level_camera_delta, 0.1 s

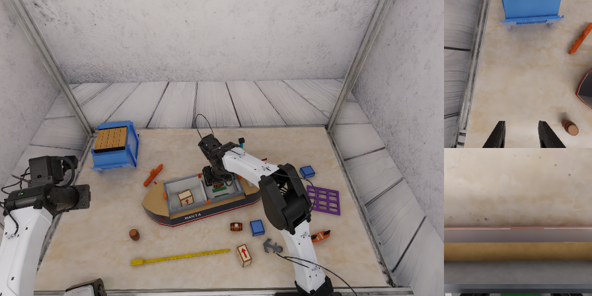R -21 810 553, -9 95 29, 96 1 28, 61. L -429 665 392, -14 84 53, 99 8 14, 33. Camera 865, 0 75 66, 100 1 0

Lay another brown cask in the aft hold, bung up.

R501456497501500501501 L500500500500500500501
